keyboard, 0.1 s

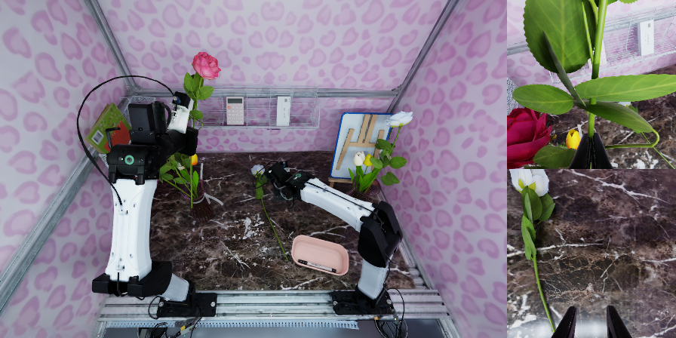R 128 731 476, 10 84 53, 99 -13 2, 27. L -184 408 474, 20 47 86, 95 11 -28, 4. Camera 885, -1 77 63, 100 1 0

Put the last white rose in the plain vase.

R> a18 f9 w4 k4 q2 j1 L> a2 f1 w1 i1 x4
